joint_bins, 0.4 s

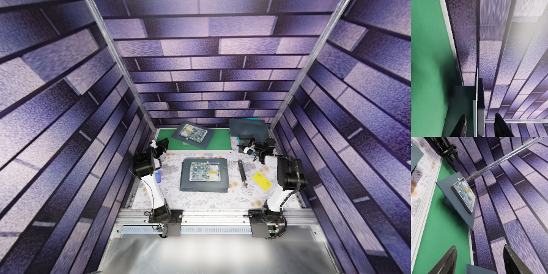R joints -4 106 50 54 -73 -63, 415 -182 213, 39 92 -1, 44 -18 88, 51. L joints 20 129 55 73 41 -90, 517 379 113, 94 -35 0, 1 1 100, 31. Camera -99 47 920, 63 1 -78, 0 -100 -2

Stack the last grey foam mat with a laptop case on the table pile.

137 151 148 136 119 84 139 128 128 128 128 128 128 86
